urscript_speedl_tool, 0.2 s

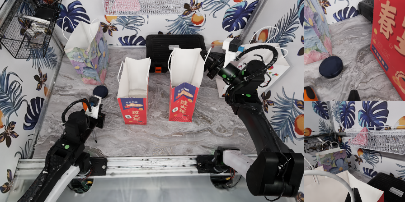R 194 479 479, -72 -12 68, 68 10 73, 1. L -232 705 374, 23 35 91, 94 16 -30, 0. Camera 837, 0 87 50, 100 0 0

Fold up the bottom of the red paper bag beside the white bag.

speedl(in_tool([0.020, 0.060, 0.030, -0.63, -0.51, -0.01]), a=5) # right
rq_move(255) # right
speedl(in_tool([0.004, 0.155, -0.114, -0.69, 0.01, 0.34]), a=5) # left
rq_move(255) # left
